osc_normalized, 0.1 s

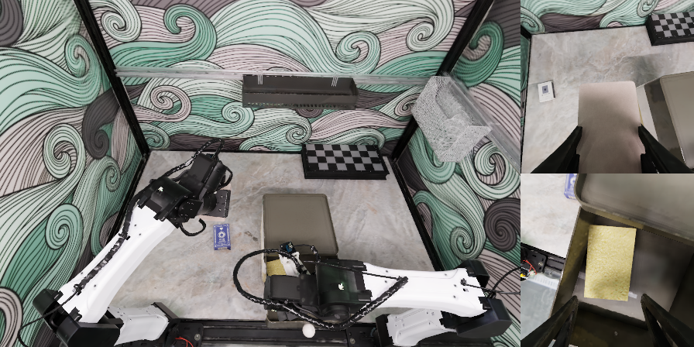R 65 -33 204, 34 14 -93, 37 -93 -1, 81. L 274 174 283, 59 -10 -80, -13 -99 3, 59. Camera -144 60 877, 66 -1 -75, 2 -100 2

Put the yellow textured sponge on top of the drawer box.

[0.003, 0.001, 0.002, 0.000, 0.000, 0.000, -0.75, 0.010, 0.015, 0.001, 0.005, 0.003, 0.007, -0.14]
